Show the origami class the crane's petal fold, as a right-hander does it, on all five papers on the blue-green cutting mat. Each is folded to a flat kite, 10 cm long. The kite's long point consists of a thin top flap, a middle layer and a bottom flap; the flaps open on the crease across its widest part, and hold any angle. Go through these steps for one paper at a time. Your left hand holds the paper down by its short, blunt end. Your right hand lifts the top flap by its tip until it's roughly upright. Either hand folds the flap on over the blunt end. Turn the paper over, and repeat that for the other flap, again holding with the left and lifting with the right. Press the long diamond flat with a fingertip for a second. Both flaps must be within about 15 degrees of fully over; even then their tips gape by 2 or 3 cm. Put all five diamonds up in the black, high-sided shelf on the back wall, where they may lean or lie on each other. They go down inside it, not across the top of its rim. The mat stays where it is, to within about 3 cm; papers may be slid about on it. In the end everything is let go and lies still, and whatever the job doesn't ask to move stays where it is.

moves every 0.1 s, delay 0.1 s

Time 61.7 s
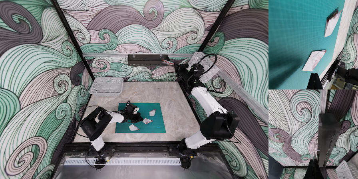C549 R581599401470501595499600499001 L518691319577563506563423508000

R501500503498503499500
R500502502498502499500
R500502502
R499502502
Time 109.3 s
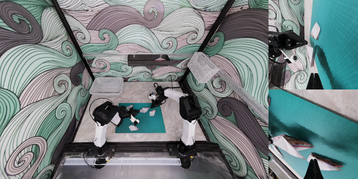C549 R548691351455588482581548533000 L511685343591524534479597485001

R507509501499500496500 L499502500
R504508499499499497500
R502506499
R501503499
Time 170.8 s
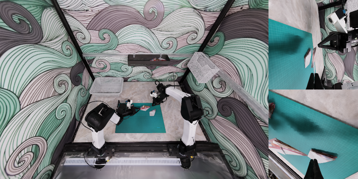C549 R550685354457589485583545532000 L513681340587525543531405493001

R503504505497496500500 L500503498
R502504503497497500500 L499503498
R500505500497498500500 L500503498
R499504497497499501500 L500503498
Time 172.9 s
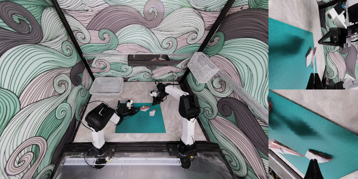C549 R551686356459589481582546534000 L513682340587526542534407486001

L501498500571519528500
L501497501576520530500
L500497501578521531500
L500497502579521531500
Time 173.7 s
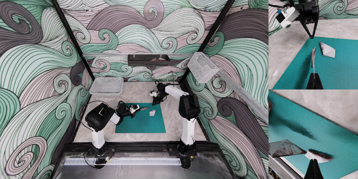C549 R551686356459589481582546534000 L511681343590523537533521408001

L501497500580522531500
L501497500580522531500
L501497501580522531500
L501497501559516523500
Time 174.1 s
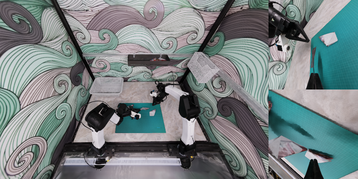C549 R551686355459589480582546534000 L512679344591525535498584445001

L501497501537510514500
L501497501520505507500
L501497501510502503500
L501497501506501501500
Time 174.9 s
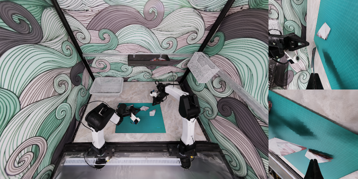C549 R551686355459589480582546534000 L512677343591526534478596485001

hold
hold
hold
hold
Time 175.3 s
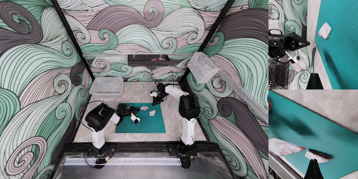C549 R551686355459589480582546534000 L512677344590525534479597485001

R497509499500499500500 L500502500
R494518498500498500500 L500503500
R492526498500497500500 L500505500
R490530498500496500500 L500506500
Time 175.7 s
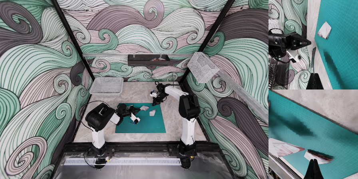C549 R551688355459589480582546534000 L512677344590525535479597486001

R488525498500496500500 L500504500
R488517497501497500500
R486508497
R485504497
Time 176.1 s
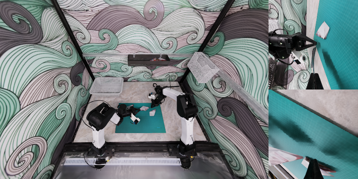C549 R549695353459589479581546536000 L512678344590525535479597485001

R483502496
R483500496
R488499497
R492497499
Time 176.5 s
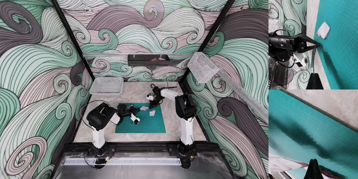C549 R545696352460589478581545537000 L512678344590525535479597485001

R492496500 L499506500
R493496500 L499510500
R493496499 L498514499
R491495499 L498515498
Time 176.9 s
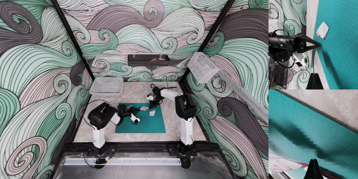C549 R545697352461590479582544536000 L512680344590525535479597485001

R491494498500499503500 L498514497
R492494498500499503500 L499512498
R500494502500499503500 L500505500
R506494505500499503500 L501503500
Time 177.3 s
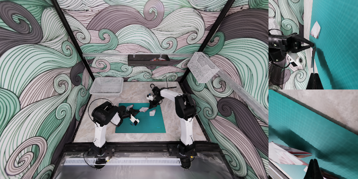C549 R545697352462590480582543536000 L511685343590525535479597484001

R511494508500499503500 L501502500
R514494510 L501502500
R516497511 L501502500
R517501510 L501502500
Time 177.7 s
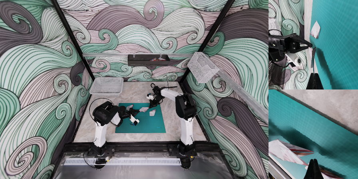C549 R545695353459589479580546538000 L511685343590524535480597485001

R519502508 L501502500
R521502508499501497500 L501502500
R522501508499501496500 L501502499
R523500509499501496500 L501502499
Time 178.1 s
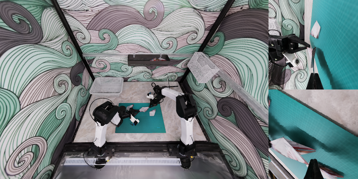C549 R545693354457588479579548539000 L511685343590524535480597485001

R522503508499501496500 L500502499
R521505506499502496500 L500502499
R519508505499502496500 L500502499
R518508505499502496500 L500502499
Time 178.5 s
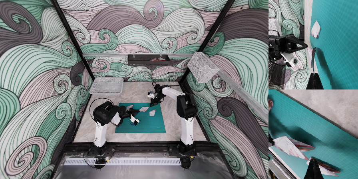C549 R546691355456587479578548539000 L511685343590524535480597485001

R518509505499502495500 L500502499
R518509505499502495500 L500502499
R517508504499501495500
R513508503499500496500
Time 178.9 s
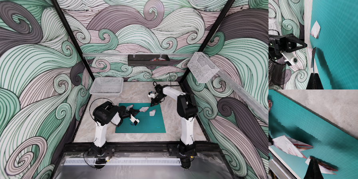C549 R548691356456588480579548538000 L511685344590524535480597485001

R507508501499499496500
R503506500
R501503500
hold
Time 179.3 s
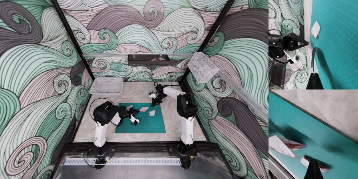C549 R551693356459589479581546537000 L511685344590524535480597485001

hold
hold
hold
hold
L500501499499501501519
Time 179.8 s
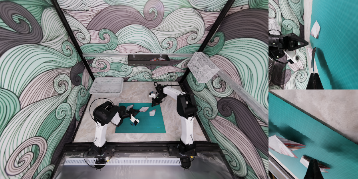C549 R551693356460589479581545538000 L511685344590524535480597485001

L500501499499501501519
L501498500500500500512
L501492502503500498500
L501490503504500497500
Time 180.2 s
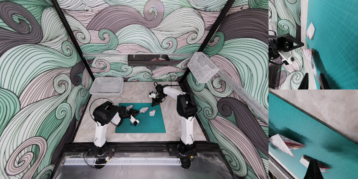C549 R551693356460589479581545538000 L511688342590529533477595481019

L501490503504500497500
L496492501501500505500
L490496498497500512500
L484498496494500518500
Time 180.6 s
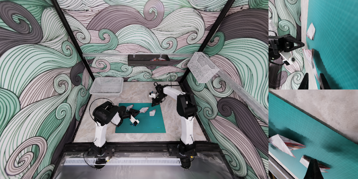C549 R551693356460589479581545538000 L511687342590530533475595482019

L481503495492499522500
L472509491492498519500
L462512487492498514500
L459502485494498509500
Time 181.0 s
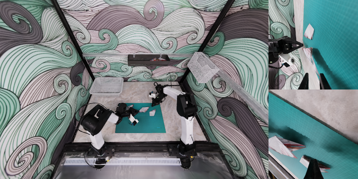C549 R551693356460589479581545538000 L508683341585543531462590480019

L463491483495499506500
L479488486478490495500
L490494489459479486500
L495506490441470479500
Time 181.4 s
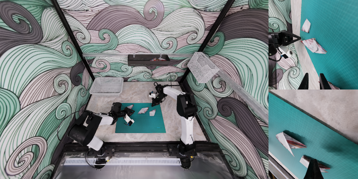C549 R551693356460589479581545538000 L498679339582547533462588470019

L495507492432464475500
L496504494429461473500
L496503495428459472500
L496502496427458471500
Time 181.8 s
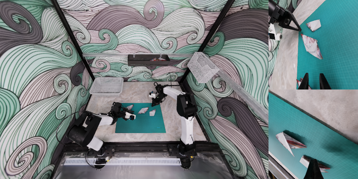C549 R551693356460589479581545538000 L497682338582546532499559419019

L496502497427457471500
L496502497427457471500
L496501497427457471500
L496501497427457471500
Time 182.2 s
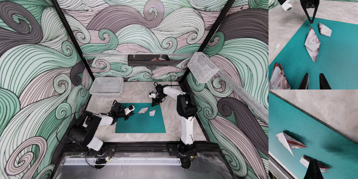C549 R551693356460589479581545538000 L496684336582546535543492410019

L496501497428457471500
R498501499499501504500 L496501498428457472500
R497501498497502508500 L497501498428457472500
R495502497495502511500 L510503505444465481495
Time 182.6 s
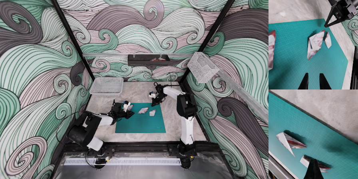C549 R550693356459588478580547537000 L496686333580548537560430461019

R496503497495502512500 L524505511459474489495
R497503497496501510500 L522505513476483496491
R497502496497500509500 L523505516483486500493
R496501496497500509500 L518507516487487502494
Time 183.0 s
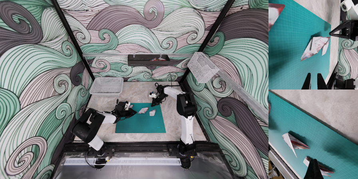C549 R549693356450583476576555533000 L504686334578553534554416505009

R496502495496500509500 L519508518488488504495
R498503495497500507500 L513506513492491503500
R499502496498500505500 L509506511493492504500
R500501496499499503500 L506507510494492504500
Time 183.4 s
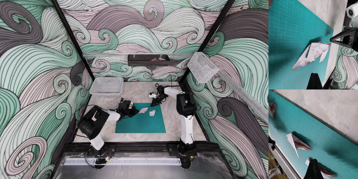C549 R548694356444579474573561531000 L511687337575557534554418518000

R500501496 L508506510494493504500
R501502496 L508505509495494503500
R501502496 L506505508496495503500
R502502497 L505505508496495503500
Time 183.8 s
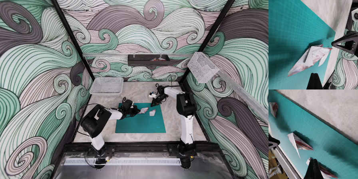C549 R548694356443578474571563531000 L514688339573560534555420525000

R501501498 L505505507496495503500
L506504507497495503500
L504503507498496503500
L501503506499496503500
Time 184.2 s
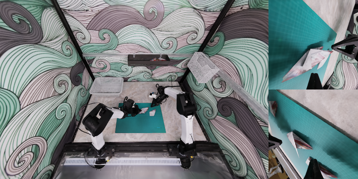C549 R548694355443578473571563531000 L517689340571562533555421529000

L498502505499497503500
L498502504499497502500
L498501504500498502500
L498501504
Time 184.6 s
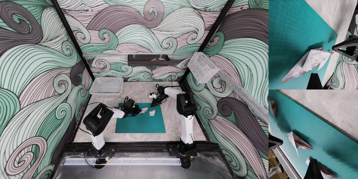C549 R548694355443578473571563531000 L517689340570563533555422530000

L499501504
L499501503
hold
hold
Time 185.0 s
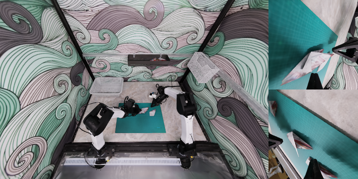C549 R548694355443578473571563531000 L517689341569563535556423531000

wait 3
R498502500 L500503499500499500500
R496505499500499500500 L500506498500497500500
R496507499 L500508498500496500500
R495509500500498500500 L500510497500496499500
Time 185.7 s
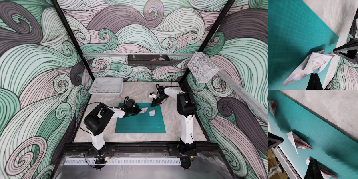C549 R548694355443577473571563531000 L517690341568564535556423532000

R495508501 L499513497500496499500
R494507502 L498515498
R494504503 L499514499
R495501504503498501500 L499513500
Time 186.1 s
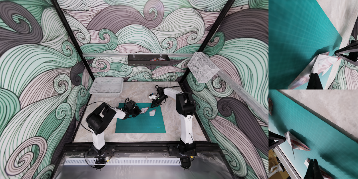C549 R548697354443577471571564530000 L517694341567564537555424534000

R492501502 L498511498
R488501500 L497511495
R483500498 L495511493
R480498496 L495510493
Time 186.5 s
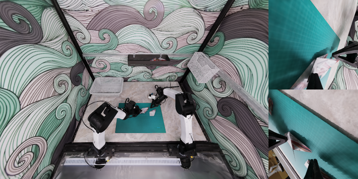C549 R546697353444577470571563531000 L518694342568562539553421532000

R481488497 L495510493497500502500
R483478500 L495510493497500502500
R482468500503502501500 L495510493497500502500
R479459500504502501500 L495510493497500502500
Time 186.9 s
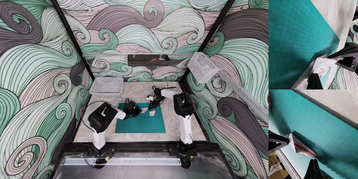C549 R542698350445577468571563531000 L518694342569561539553421531000

R472455497505501502500 L495510494497500502500
R467455495505501502500 L496510494497500503500
R462465491504501502500 L496510494497500503500
R459473490504502502500 L496509494496500503500
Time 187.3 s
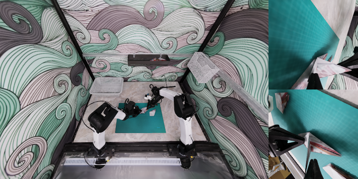C549 R535690347446578468571563532000 L518694342569560540552420531000

R463483493504503502500 L496509495497500503500
R467489496505503503500 L496508495497500503500
R479490501505503503500 L497508495497500502500
R488488506505503503500 L497508495497500502500
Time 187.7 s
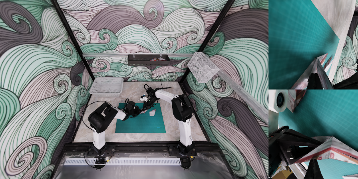C549 R525689342447578467572562531000 L518694342569560540552420531000

R504493514506503503500 L497508496497500502500
R518500520506502503500 L497507496497500502500
R521503520505501503500 L497507496497500502500
R521509520505501503500 L497507496497500502500
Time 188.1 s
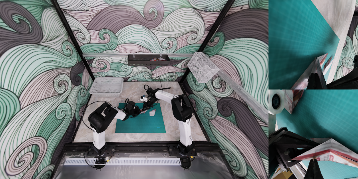C549 R526690343446578468572563530000 L518694342569560540552420531000

R516518514504499502500 L497507496497500502500
R507522507503498502500 L497507496497500502500
R502522504503498502500 L497507496497500502500
R498516505504498502500 L497507496497500502500
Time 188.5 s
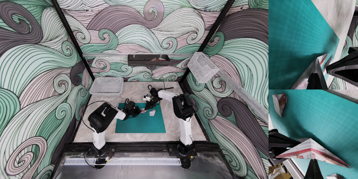C549 R532695346445578470572563529000 L518694342569560540552420531000

R496511507505499502500 L497507496497500502500
R496506508505499502500 L497501496497500502500
R497504507504499502500 L497494497497500502500
R498504507504499501500 L498487497497500502500
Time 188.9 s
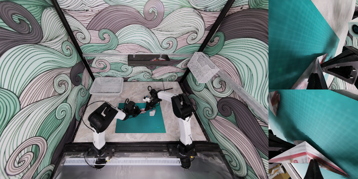C549 R532698346444577470571563530000 L518694342569561540552420531000

R498504506503499501500 L498481498497500502500
R498504506503499501500 L492473495
R498504506503499500500 L488466495
R498504505 L487462496503500498500
